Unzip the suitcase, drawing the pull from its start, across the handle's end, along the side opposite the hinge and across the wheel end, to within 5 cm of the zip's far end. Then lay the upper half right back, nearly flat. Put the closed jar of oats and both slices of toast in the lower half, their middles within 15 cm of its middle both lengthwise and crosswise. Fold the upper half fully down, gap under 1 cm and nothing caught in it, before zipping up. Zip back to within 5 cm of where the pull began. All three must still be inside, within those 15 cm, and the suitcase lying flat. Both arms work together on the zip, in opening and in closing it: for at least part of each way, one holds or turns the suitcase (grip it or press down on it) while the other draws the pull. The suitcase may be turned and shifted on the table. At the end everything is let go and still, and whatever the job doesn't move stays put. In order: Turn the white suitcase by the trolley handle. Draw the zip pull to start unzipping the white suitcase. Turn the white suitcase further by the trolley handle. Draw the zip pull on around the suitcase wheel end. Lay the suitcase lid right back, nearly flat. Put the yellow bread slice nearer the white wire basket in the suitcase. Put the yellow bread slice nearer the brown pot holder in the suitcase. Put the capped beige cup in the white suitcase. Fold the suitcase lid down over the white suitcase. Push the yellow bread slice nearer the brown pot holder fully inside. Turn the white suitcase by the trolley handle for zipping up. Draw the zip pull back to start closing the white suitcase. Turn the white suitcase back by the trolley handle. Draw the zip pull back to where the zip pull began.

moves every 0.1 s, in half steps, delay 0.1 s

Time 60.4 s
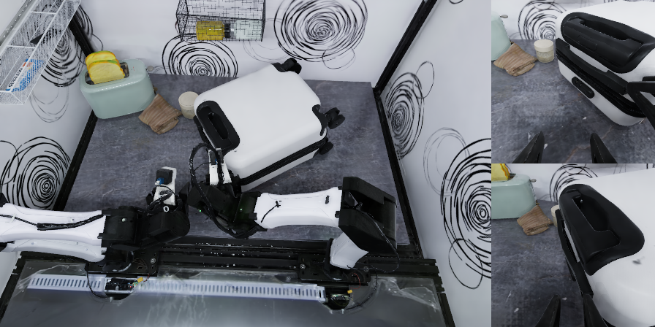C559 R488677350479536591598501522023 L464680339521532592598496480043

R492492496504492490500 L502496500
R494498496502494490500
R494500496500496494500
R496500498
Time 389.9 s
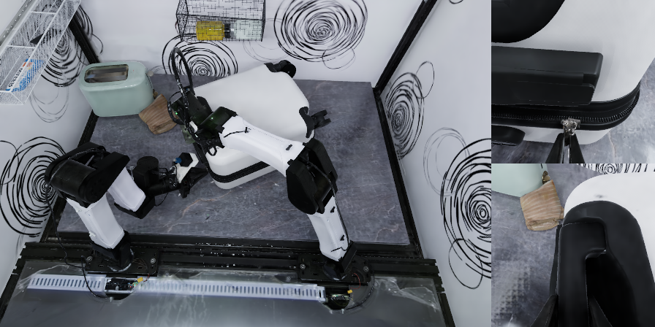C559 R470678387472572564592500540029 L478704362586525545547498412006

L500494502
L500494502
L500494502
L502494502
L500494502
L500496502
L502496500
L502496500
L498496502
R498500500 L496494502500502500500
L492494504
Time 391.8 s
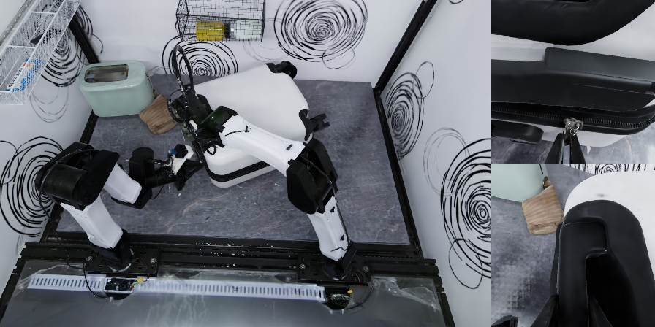C559 R469676387471571565592502538029 L473703368585527546548497413007

R502510494498498494500 L487492529504510496500
R502510494498498494500 L486494533504510496500
R502510494500498494500 L484494537504510496500
R502510494498498494500 L482494543506510496500
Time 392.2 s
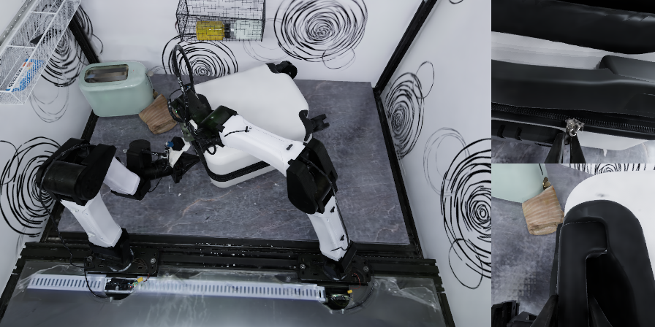C559 R469676388472571565592502538029 L471703374585527545548496412007

R502510492498498494500 L478496549506506498500
R501512486496496494500 L473496557
R499514478494494492500 L467498566
R497518472492492492500 L461500572504494500500
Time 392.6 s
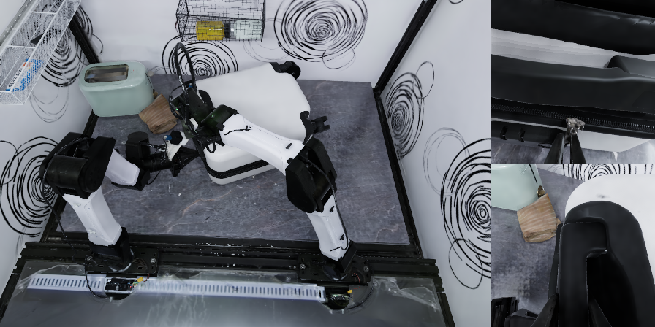C559 R470675391474568569594501535028 L470702378589525540542495409008

R494520466490490490500 L456504580502490502500
R494520458488486491500 L450502588504484504500
R494522450485486489500 L445502597506480506500
R491522442483484489500 L444502591508476506500
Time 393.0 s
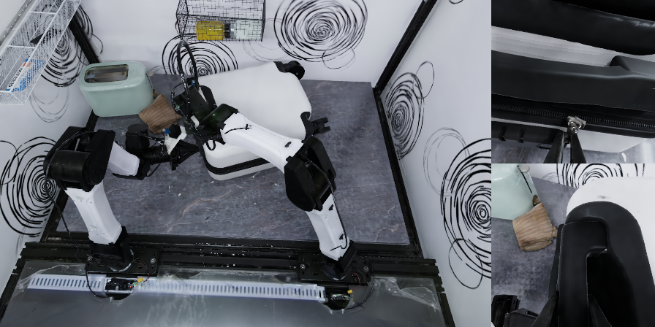C559 R471675395475565572595502531028 L470701383592523533535493407008

R491522438481482487500 L442504595508472506506
R489522434481482487500 L441506599510468508500
R489522432481480487500 L439508605510466510500
R487522429481480487500 L439510607511462512500
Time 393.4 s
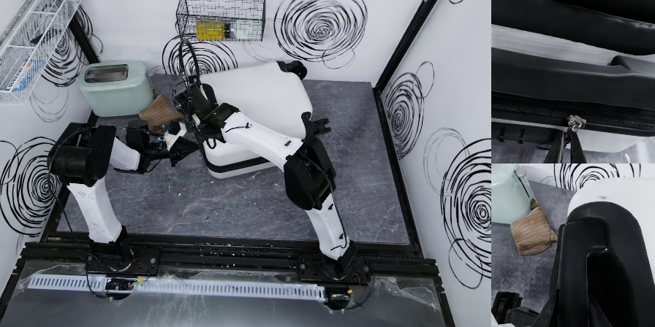C559 R472674397475564573595503530029 L470701385594520528530491405008

R484522427481478485500 L437512607511460514500
R482524423481478485500 L435516609511458514500
R480524419479476485500 L433518611511456514500
R478524417479476485500 L431520613511456516500
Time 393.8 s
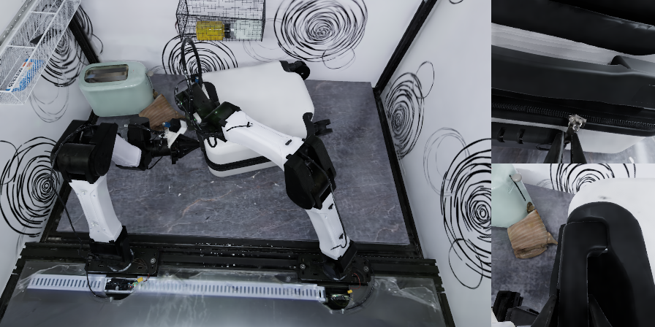C559 R473674398477563574596503528029 L471701387595519525527491404008

R476526415479474485500 L431520611511454516500
R474526413479474485500 L429520610511452518500
R474526411477472485500 L429522606509450518500
R472528409477472485500 L429522604509450518500
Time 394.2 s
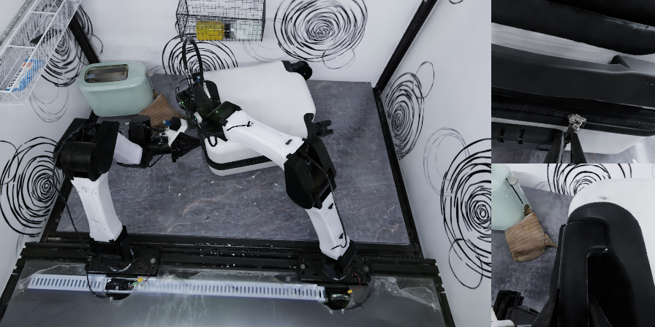C559 R474674399477562575596503526029 L471701388596517523525491404008

R472526409477472485500 L429522604509450518500
R472526409477472485500 L429522604509450518500
R472528409477472485500 L429522604509450518500
R472526409477472485500 L429522604509450518500
R472526409477472485500 L429522604509450518500
R472528409477472485500 L429522604509450518500
R472526409477472485500 L429522604509450518500
R472528409477472485500 L429522604509450518500
R472528409477472485500 L429522604509450518500
R472526409477472485500 L429522604509450518500
R500500500500500500500 L500500500500500500500
hold
R498502494 L496502504
R496502490 L496502506
R496502490 L496500504
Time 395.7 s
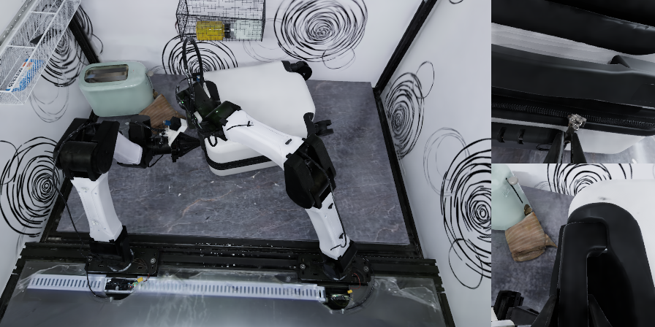C559 R474674400477563575596503527029 L471701388596517523525491404008

R496502490 L498500502500500500500
R496502490 L500500500
R496500490
R496500490
R498500490
R498500490
R496500490
R498500490
R498500490
R498500490
R498502490
R498502490
R498500490
R498500490
R498500490
R498500490
R498500492
R500500498500500500500
R500500500
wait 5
R500500500500500500490 L500498500502500500514
L500498500502500500512
L500500500502500500508
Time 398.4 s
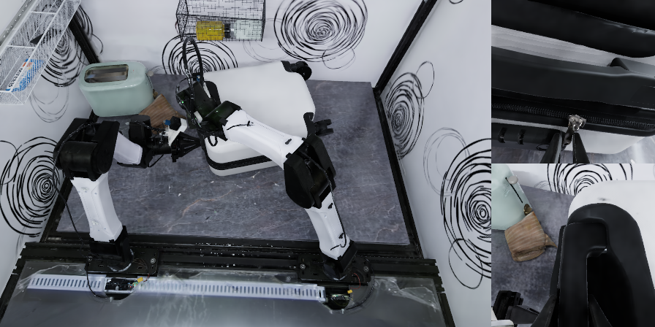C559 R474674400477563574596503527029 L471701389595517525527490404016

L501506488
L501504486500506500500
L501506488500506500500
L501506488
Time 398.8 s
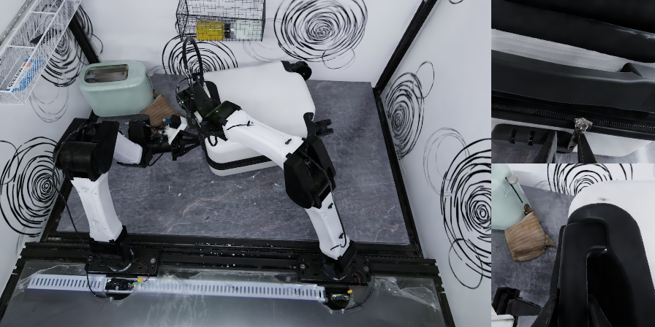C559 R474674400477563574596503527029 L471700390595518526528491404020

L501506488
R500500498 L491504486
R502502498 L483504485496504498500
R502506502496504496490 L473504483496506500500
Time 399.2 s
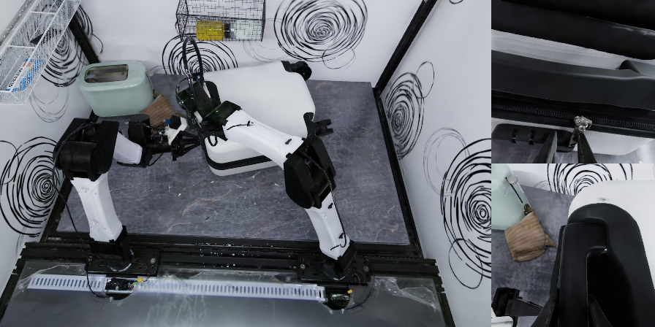C559 R474674400477563574596503527029 L470701390595518526528493404020

R502510504492506494490 L469504479498508504500
R502514508490508492490 L477506475500510506500
R503518512488510493490 L489506475502512508500
R505518512486512493490 L501508474502514508500
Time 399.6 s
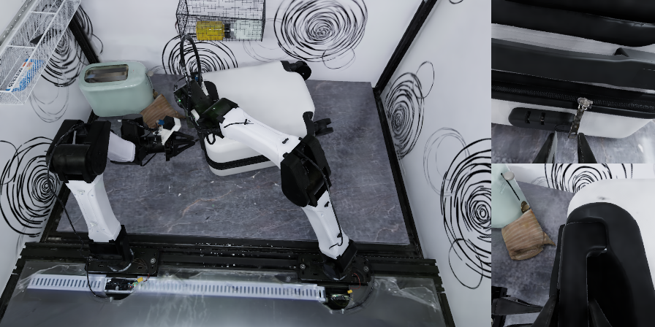C559 R473675400480566573597501525028 L465701389594521527528496404020

R509518514486514495490 L505510476502514506500
R511516514488514497490 L505508480500510504500
R513514513490514498490 L505506482496508500500
R516512505492512500490 L509502480496506498500
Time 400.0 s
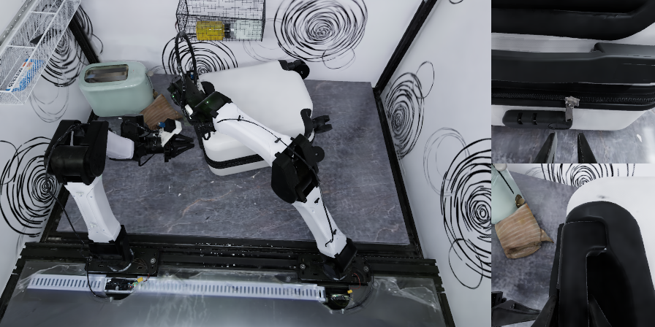C559 R471676402484570570597498524028 L465702388594524524525500403020

R520512499494510502490 L513498475496502496500
R524510493494508502490 L517498471
R527512487494506502490 L516500467494498496500
R531512482494504502490 L521502471494498498500
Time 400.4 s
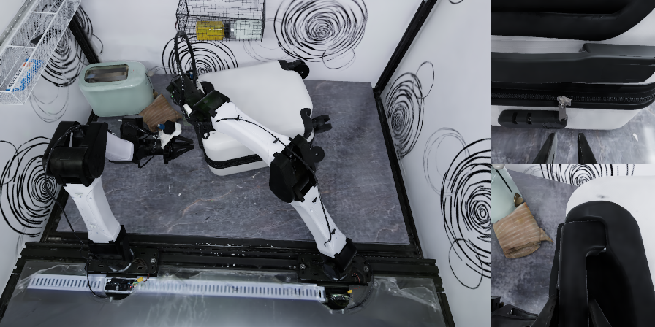C559 R471676402485570570597498523028 L465702386594523525525501403020

R533512478494504500490 L521502471494496498500
R533514474492502498490 L521502473496496498500
R535518470490500496490 L521502471494496498500
R536520466490500496490 L521502473494494498500
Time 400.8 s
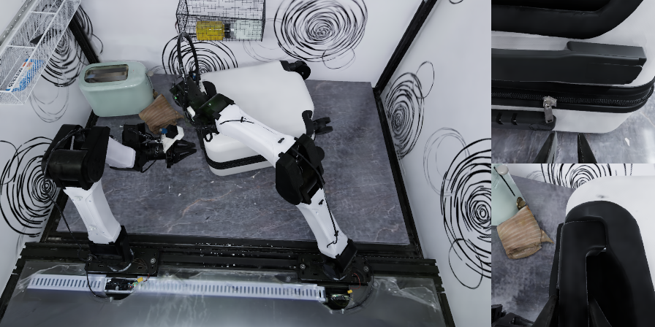C559 R473675401483568571597500524028 L468702382594523526527501404020

R538522462488498495490 L523502471496494498500
R538524458486496493490 L523502471496494500500
R538526456486494491490 L523502471496494500500
R542526456486494491490 L523500471496492498500
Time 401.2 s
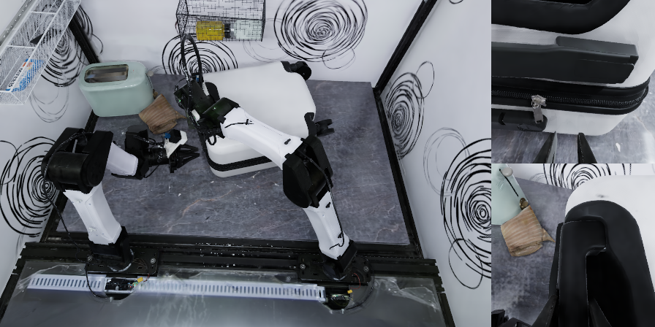C559 R474674398480567572597502526028 L470702378593524529529500404020

R544526454486494491490 L523502469496492498500
R546526456488494491490 L525504469496490498500
R548526456488494491490 L525502469496490498500
R550526454488496491490 L527498469498490498500
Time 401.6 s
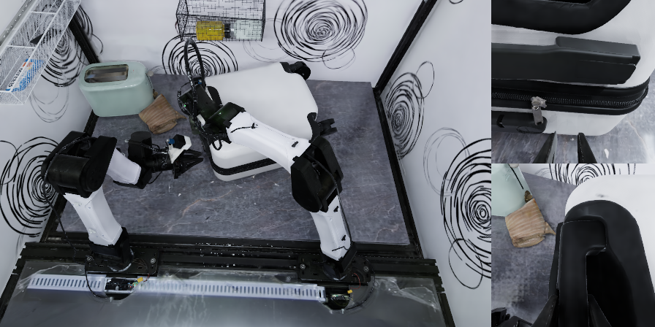C559 R477674393477567570595501530028 L474702374592524531532500405020

R552526453488496491490 L529498469498488498500
R554526451488494491490 L530498467498486498500
R556526449488494493490 L530500465496486498500
R562524449488496493490 L530498467498484498500
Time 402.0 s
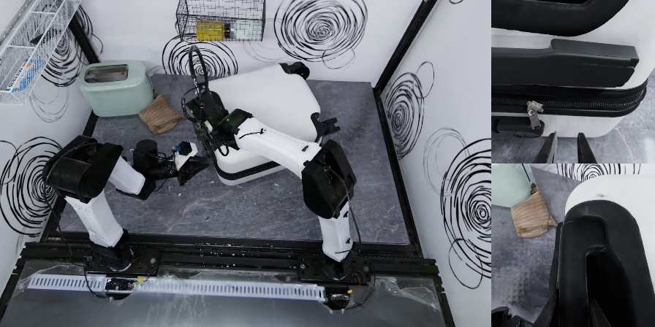C559 R479674388472567569593501537028 L479702368591524535536500407020

R564524451488496493490 L532498466498482498500
R568524451488498493490 L532498466498482498500
R570526453488500491490 L531498469498480498500
R570524457490502492490 L529496475498480498500
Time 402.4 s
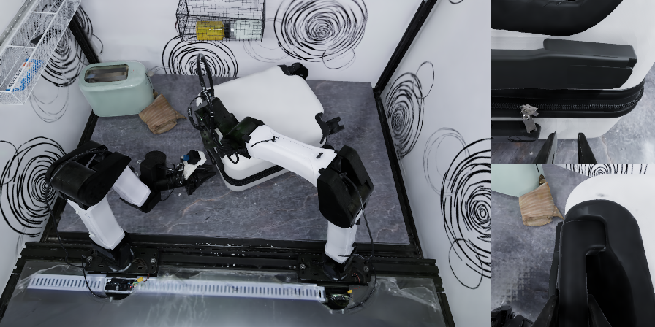C559 R483674381467568566590501544028 L485702361589525539540501408020

R572524459490504492490 L527496475498480496500
R574524460490506492490 L527498477498480496500
R576522464490506492490 L525500475498478498500
R576522464490508492490 L525502477498478498500
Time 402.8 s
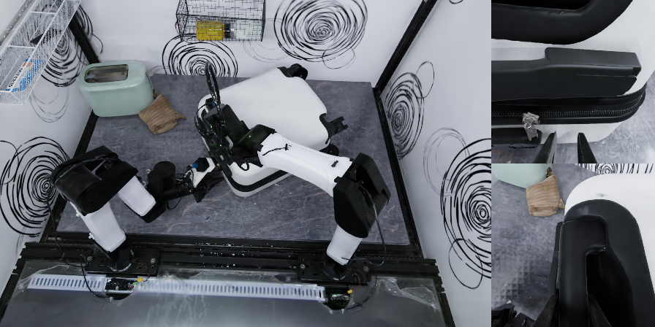C559 R487674375463568564587501550028 L491702356587525543544501410020

R576522464490508492490 L523504477496478498500
R574522466490508492490 L519502483498478498500
R573524472490510492490 L515506485496480498500
R571522479490512492490 L510506490496482498500
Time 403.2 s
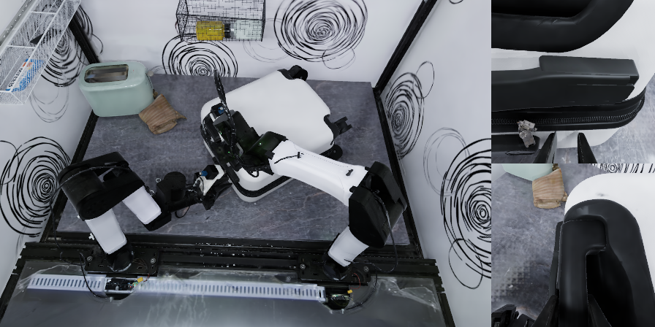C559 R491674369460568561584501554028 L497701351584524548549502413020

R563522487490514492490 L502508496496486498500
R564522491490516492490 L502508498496488498500
R564520493492516492490 L506510494496490500500
R568520491492516492490 L512512489496492500500
